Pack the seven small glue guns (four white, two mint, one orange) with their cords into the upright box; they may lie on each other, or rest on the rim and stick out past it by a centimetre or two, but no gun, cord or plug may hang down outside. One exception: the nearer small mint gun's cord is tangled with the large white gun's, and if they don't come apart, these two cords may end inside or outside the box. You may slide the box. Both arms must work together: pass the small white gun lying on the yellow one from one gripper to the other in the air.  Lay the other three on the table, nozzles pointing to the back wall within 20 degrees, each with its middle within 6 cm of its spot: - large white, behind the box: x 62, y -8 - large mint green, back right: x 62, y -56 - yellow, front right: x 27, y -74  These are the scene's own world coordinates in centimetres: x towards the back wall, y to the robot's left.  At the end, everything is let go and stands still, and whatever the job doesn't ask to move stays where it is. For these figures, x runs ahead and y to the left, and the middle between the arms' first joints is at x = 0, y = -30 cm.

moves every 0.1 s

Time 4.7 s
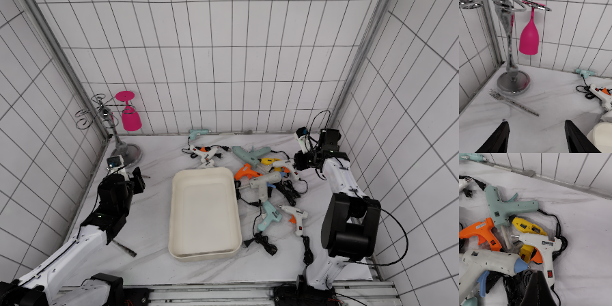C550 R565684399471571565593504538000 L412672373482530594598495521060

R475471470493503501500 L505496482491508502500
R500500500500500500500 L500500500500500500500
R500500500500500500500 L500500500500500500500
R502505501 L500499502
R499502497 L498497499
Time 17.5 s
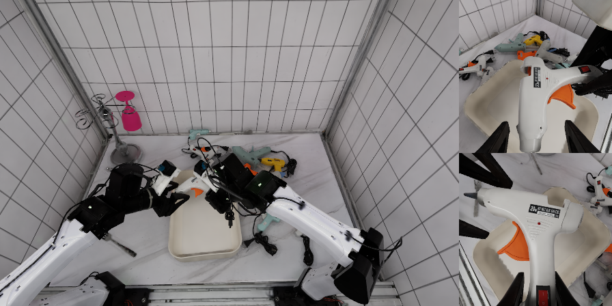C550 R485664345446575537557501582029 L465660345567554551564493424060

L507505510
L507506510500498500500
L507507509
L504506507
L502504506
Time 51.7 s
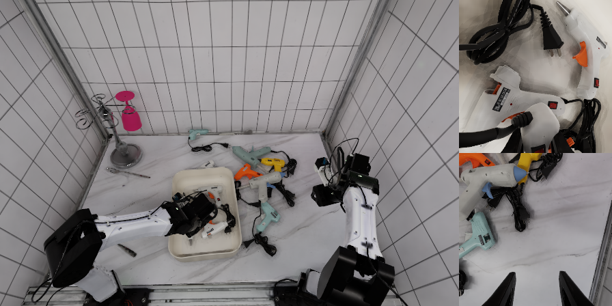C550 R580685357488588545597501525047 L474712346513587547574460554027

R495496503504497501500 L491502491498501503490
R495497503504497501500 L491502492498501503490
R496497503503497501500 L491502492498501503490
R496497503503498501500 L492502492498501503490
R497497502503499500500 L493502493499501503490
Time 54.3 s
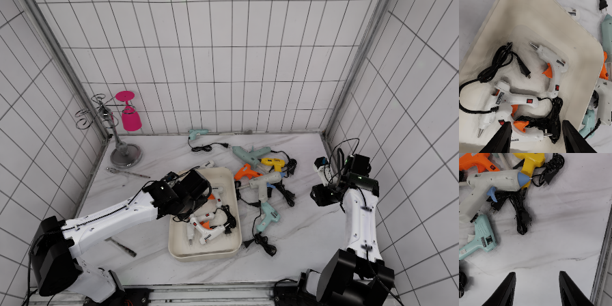C550 R579684357486587548596500527047 L470688352511586550578461549055

L492499543509509508500
L495503548510510507500
L499500538509508504500
L500499540510508503500
L500499543511508503500
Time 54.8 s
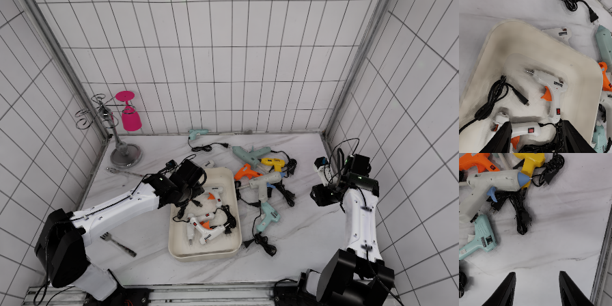C550 R579684357486587548596500527047 L467689364509583555585465539055

L497503551512508504500
L499502540509507503500
L500501540510508503500
L500499543511509503500
L498501551512509503500
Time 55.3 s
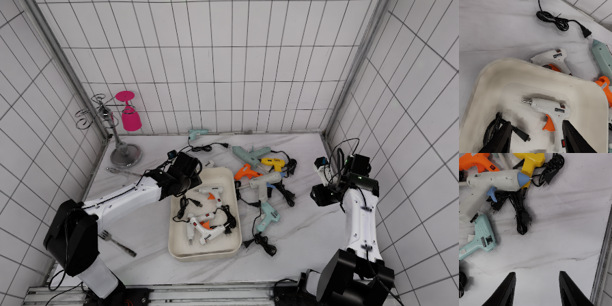C550 R579684357486587548596500527047 L463693379507577563591468528055

L500501541509507502500
L503498542510509501500
L505494546512510500500
L503493554514511501500
L503494544511508500500
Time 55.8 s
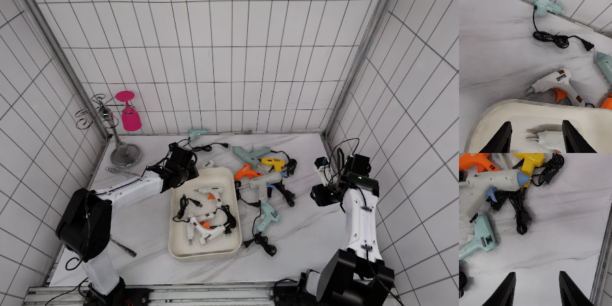C550 R579684357486587548596500527047 L459697393507573568595473519055

L505493544511509500500
L505492547512510500500
L502493554514511501500
L501494543512508500500
L502494543512509501500
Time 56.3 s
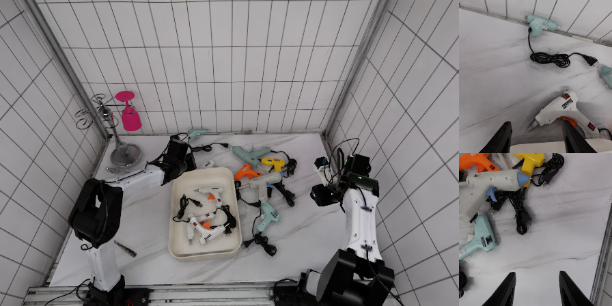C550 R579684357486587548596500527047 L456699406509567573597477509055

L504492546513510501500
L503492555515511501500
L500493543512508500500
L500494542512509501500
L502493545513510501500
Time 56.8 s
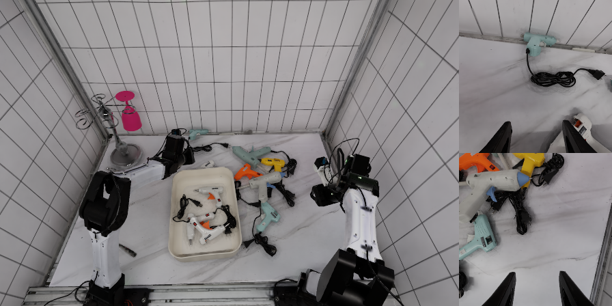C550 R579684357486587548596500527047 L454701420512561578598482499055

L502492551514511501500
L500494542512509501500
L500494536511508501500
L503491532511508500500
L504491532511508499500
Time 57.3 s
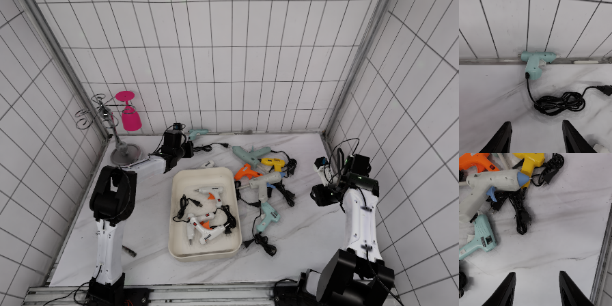C550 R579684357486587548596500527047 L452703432515555582599487490055

L502492529509507499500
L501493525508506499500
L502493522508505499500
L503493519507505498500
L503494519507505498500
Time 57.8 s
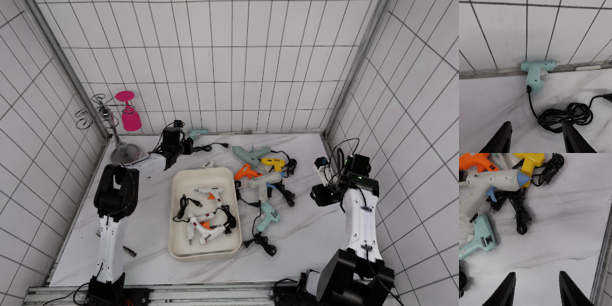C550 R579684357486587548596500527047 L451703438517552584598490486055

L502494519507505498500
L501494519507504498500
L501494516506504498500
L502493513506503498500
L503492511505503497500
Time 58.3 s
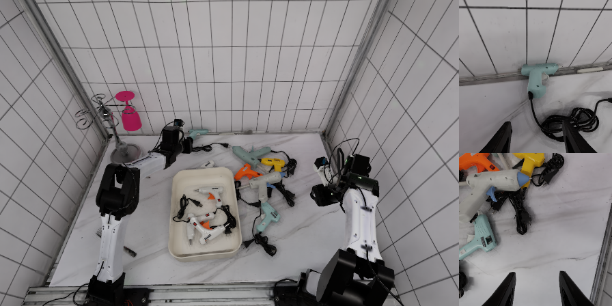C550 R579684357486587548596500527047 L450703441518550584598491484055

L503492510505503497500
L503492510505503497500
L503493510505502497500
L502494508504502497500
L502496505503501498500
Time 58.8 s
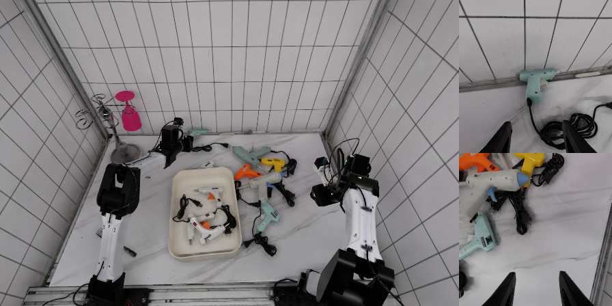C550 R579684357486587548596500527047 L451702443521547586598490482055

L501498503
L501499502
hold
hold
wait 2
L501509512
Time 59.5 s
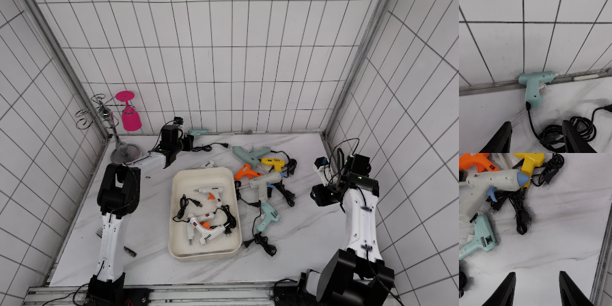C550 R579684357486587548596500527047 L451701443522546586598490481055

L503517524500500500500
L502520525
L501528522498500500500
L501527520
L503523522
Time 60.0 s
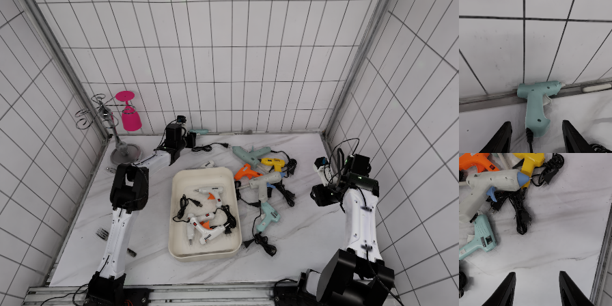C550 R579684357486587548596500527047 L452707454522543588598489481055

L502517513
L502517508497501501500
L502516506497501501500
L502515508
L501516506496500501500
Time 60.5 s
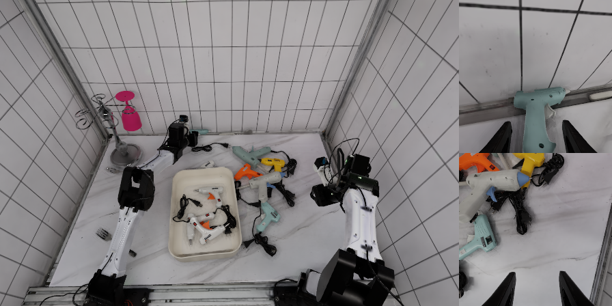C550 R579684357486587548596500527047 L454712461523541588597489480055

L501516504496500501500
L501515503496500501500
L500514503496500501500
L500515503496500501500
L500518502496500501500
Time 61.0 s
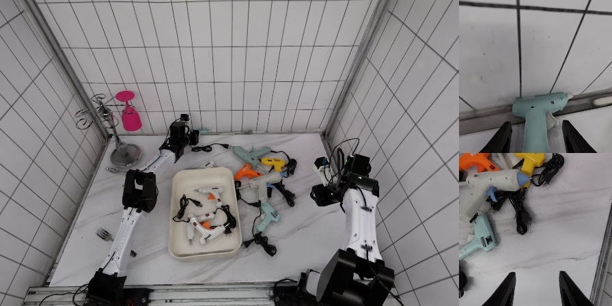C550 R579684357486587548596500527047 L455712464523540589597489480055

L500520499495500502500
L500521497494500502500
L500521496494500502500
L499521495495500502500
L499520495495500502500
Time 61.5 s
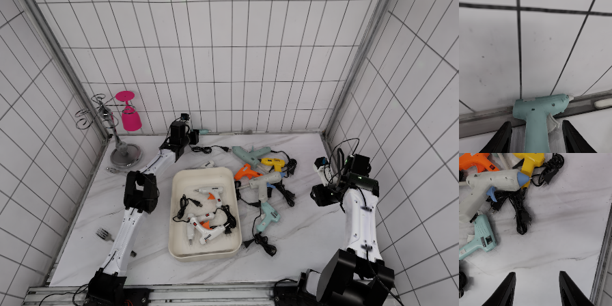C550 R579684357486587548596500527047 L455713465522541589597489480055

L500520495495500501500
L499520495495500501500
L499519495495500501500
L500518496496500501500
L500513497497500501500
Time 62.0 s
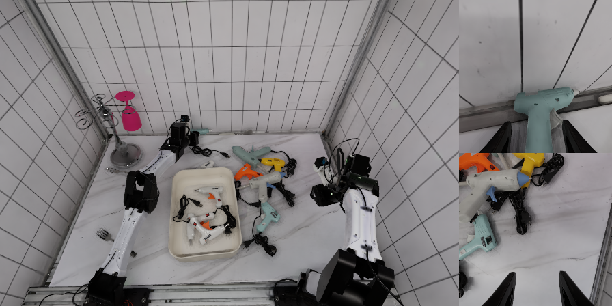C550 R579684357486587548596500527047 L454716464522543587598489481055

L501508498
L501503499
L501498500
L500497501
L500496501
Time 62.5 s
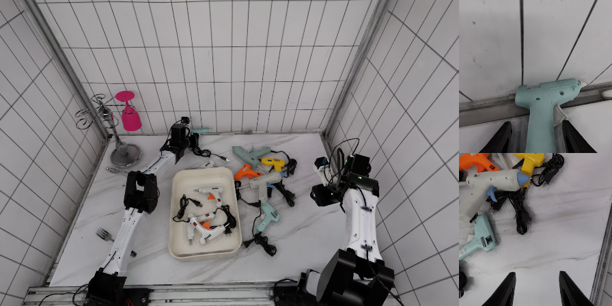C550 R579684357486587548596500527047 L454718464522545587598489481055

L500496501
L500496501
L500496501
L500496501
L501496501
L501496501
L500497501501500500460
L500496501501500500460
L499496501501500500463
L499496501501500500469
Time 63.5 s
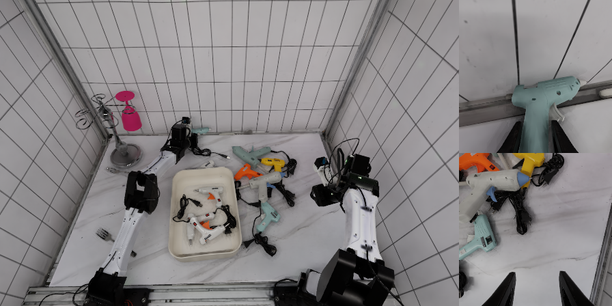C550 R579684357486587548596500527047 L455718463523545586597489480032

L499496501501500500469
L499497501501500500469
L498476492
L496456482
L496438472
L497422468
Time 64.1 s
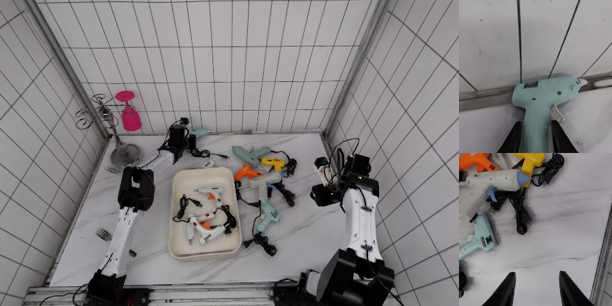C550 R579684357486587548596500527047 L453715457522549584598489481032

L500428480504500499490
L501418480507500498490
L502412476508499498490
L502427478507499498490
L504417476508499498490
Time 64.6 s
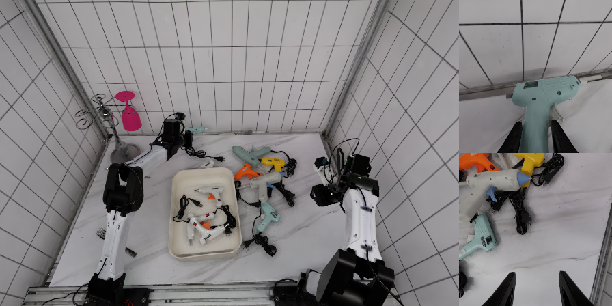C550 R579684357486587548596500527047 L452701448521552583598490481032

L505413473508500497490
L503429477506499497490
L503422473507499497490
L502418469507499497490
L501434473505499497490
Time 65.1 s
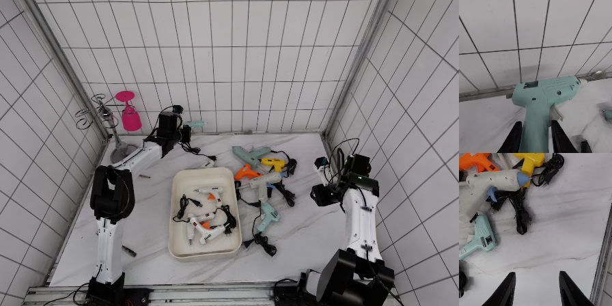C550 R579684357486587548596500527047 L453683439522550584598491480032

L502425470506499497490
L501421466506498497490
L500436471505498497490
L501428467505498497490
L500425464505498496490
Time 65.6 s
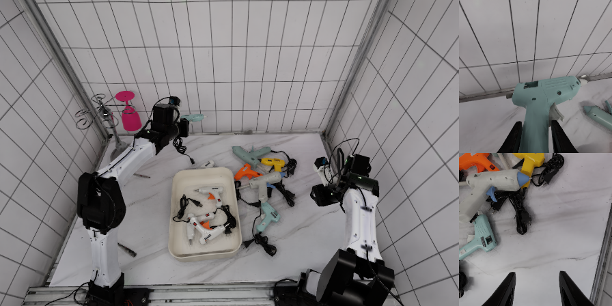C550 R579684357486587548596500527047 L455667430522549584598492480032

L499419457504498497490
L499425466506499496490
L499415465508499496490
L497432475508498496490
L497448481506498496490
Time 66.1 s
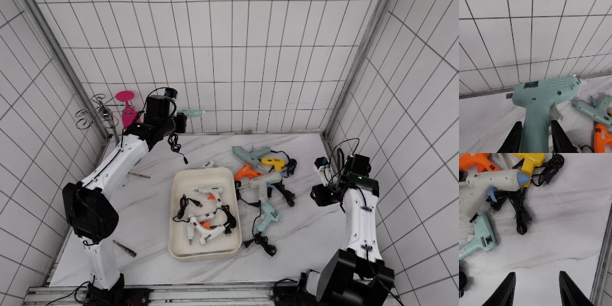C550 R579684357486587548596500527047 L455652420522550584598492479032

L497460486506498496490
L497465489506498496490
L498463490507498496490
L498461491508499495490
L499463492508499496490
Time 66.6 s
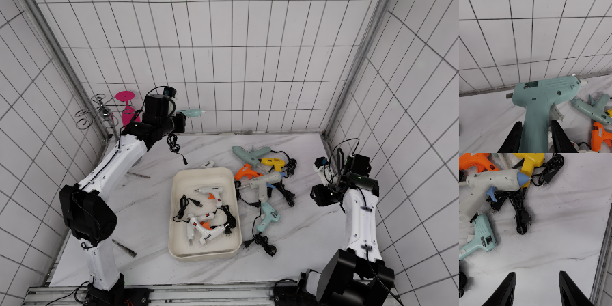C550 R579684357486587548596500527047 L455649418521549584598491480032

L499469494507499496490
L500481498505500498490
L501495502
L501504504
L501506504
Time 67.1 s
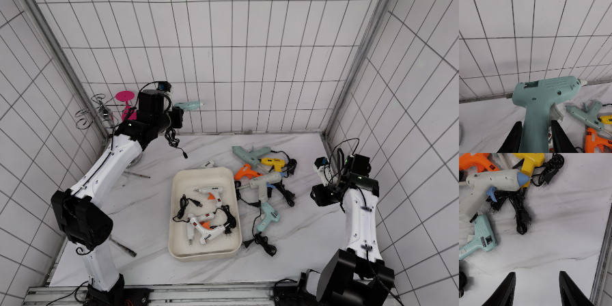C550 R579684357486587548596500527047 L455641416522544587598490480032

L501506504
L501506503
L501506503
L501507503
L501507502
L501507502
